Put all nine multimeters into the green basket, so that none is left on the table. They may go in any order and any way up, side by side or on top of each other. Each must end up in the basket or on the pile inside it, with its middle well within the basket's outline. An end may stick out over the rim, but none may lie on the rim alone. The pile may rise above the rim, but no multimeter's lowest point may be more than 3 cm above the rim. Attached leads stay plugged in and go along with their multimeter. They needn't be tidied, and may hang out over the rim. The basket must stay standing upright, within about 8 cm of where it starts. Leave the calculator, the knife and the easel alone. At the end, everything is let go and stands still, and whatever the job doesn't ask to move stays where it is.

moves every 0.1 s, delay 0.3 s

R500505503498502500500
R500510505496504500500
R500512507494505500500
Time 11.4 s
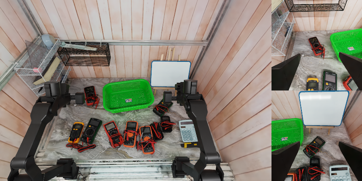C551 R562657367498565576600502501086 L411655365499562578600501500087

R500512507494505500500
R500512507495505500500
R500513507495505500500
R500512507495505501500
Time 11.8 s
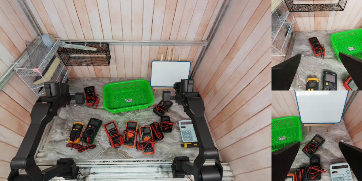C551 R562661369502569572600501496086 L411655365499562578600501500086

R500512507494504501500
R499512507494504501500
R499512507495505501500
R500513507495505501500
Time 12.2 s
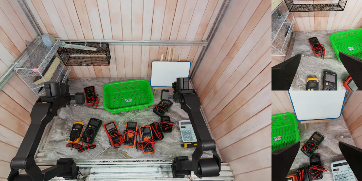C551 R563666372507575565599501488086 L411655365499562578600501500086

R500512507495505501500
R500512507495505501500
R500512507495505501500
R500512507494505501500
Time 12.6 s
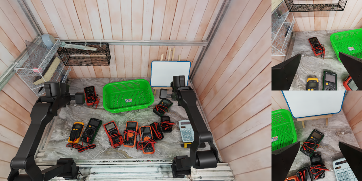C551 R562671374510580560598501483086 L411655365499562578600501500086

R499512507494505501500
R499512506495505501500
R500512506495505501500
R500512507495504502500
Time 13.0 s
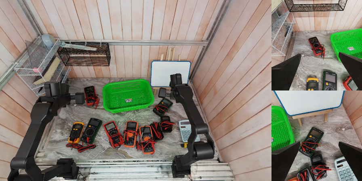C551 R563676377513584552597500476086 L411655365499562578600501500086

R500512507495505502500
R499513507495505502500
R499512507495505502500
R499512507495504502500
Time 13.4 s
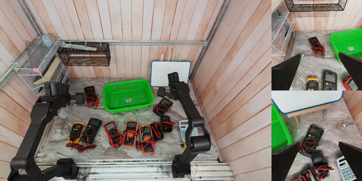C551 R563681379515588545595500469086 L411655365499562578600501500086

R500512507495504502500
R499513507495505502500
R500512506495505502500
R499512506495505502500
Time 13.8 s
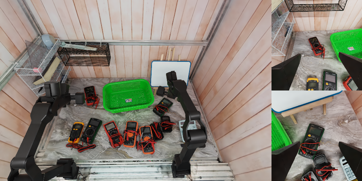C551 R563687382516592537593499463086 L411655365499562578600501500086

R500512507495505502500
R499512507495505503500
R499513507495505503500
R499513507495505503500
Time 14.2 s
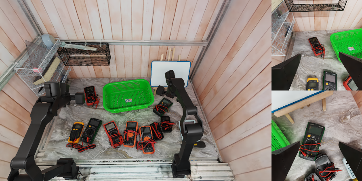C551 R562691384516594530590499457086 L411655365499562578600501500086

R500512507495505503500
R499512507495505503500
R499512507495504503500
R499507504497503502500
